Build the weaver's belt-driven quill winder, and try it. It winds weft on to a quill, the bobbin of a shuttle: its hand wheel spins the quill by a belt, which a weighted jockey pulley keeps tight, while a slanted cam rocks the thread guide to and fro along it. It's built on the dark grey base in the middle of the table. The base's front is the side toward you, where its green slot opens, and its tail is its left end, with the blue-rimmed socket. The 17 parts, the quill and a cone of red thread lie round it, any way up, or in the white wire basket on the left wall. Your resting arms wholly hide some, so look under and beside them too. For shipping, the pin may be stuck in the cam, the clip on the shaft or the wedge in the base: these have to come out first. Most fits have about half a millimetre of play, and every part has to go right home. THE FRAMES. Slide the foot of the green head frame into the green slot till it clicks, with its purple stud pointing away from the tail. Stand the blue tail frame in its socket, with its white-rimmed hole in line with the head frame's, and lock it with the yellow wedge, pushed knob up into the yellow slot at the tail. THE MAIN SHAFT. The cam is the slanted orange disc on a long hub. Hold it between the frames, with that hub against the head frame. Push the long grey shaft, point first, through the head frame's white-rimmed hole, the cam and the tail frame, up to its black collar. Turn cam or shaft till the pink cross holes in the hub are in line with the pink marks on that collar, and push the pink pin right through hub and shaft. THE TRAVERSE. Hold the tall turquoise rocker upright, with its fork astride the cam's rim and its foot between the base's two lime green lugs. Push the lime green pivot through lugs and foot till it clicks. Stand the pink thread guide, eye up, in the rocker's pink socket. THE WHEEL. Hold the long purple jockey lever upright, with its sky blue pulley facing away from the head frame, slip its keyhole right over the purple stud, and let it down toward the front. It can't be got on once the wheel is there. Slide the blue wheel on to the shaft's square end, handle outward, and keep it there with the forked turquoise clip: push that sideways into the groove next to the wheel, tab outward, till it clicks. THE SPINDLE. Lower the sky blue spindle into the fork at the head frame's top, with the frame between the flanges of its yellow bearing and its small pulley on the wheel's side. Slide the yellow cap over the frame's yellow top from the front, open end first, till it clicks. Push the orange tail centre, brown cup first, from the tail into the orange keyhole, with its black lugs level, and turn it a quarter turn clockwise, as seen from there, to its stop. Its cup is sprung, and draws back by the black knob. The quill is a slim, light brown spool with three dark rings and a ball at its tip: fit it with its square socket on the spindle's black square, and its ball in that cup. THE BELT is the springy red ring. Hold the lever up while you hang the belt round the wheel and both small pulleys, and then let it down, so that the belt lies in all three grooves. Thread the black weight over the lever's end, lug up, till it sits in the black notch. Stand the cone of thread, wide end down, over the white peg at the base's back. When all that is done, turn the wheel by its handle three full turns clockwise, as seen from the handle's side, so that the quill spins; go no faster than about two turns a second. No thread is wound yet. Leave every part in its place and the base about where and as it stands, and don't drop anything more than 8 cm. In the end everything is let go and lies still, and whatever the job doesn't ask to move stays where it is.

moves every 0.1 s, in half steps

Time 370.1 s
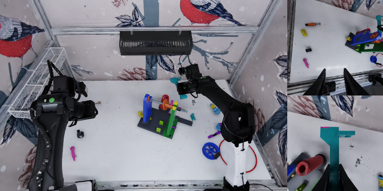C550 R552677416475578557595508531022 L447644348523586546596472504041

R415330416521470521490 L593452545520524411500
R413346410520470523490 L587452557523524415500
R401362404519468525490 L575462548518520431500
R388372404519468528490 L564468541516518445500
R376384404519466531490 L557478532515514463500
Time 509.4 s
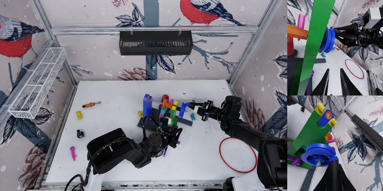C550 R559665378419520555527430566017 L545682351576507565561456434025

R512518531502502499500
R513532533
R510542530
R505550519
R502556509
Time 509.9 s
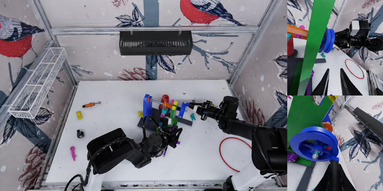C550 R561673384419520555528431567017 L545682351576507565561456434025

R494554492506498498500
R488556481
R487546480
R485538474
R484534469
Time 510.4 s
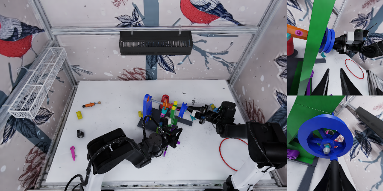C550 R561680382420518557528428563017 L545682351576507565561456434025

R480536465
R479534463496494501500
R481526469494492502500
R481520469496492501500
R481514469496492501500
